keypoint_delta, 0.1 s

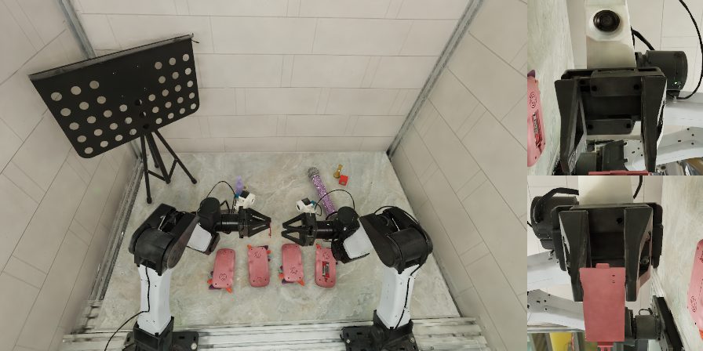R 95 763 401, -100 2 -1, 2 100 -2, 51. L 33 756 422, 100 0 1, 0 -100 -1, 24. Camera 902, 2 78 63, 100 -3 0

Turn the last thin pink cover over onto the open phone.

R500500500500496500500505500 L500503500500510501500495499
